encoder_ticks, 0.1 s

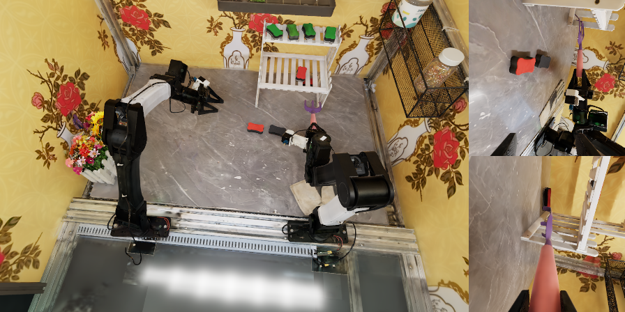R joints 5 89 15 58 13 -90, 372 -312 102, 95 -15 -27, 28 4 96, 23. L joints -14 124 99 -39 60 -35, 436 56 148, 1 -89 -46, 12 -45 88, 50. Camera -171 -36 897, 46 2 -89, 3 -100 -1
2104,3060,2221,2703,2200,1022,23,1892,3458,3170,1602,2732,1650,50

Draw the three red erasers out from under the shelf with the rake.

2071,3271,2356,2876,2124,997,10,1892,3458,3170,1602,2732,1650,50
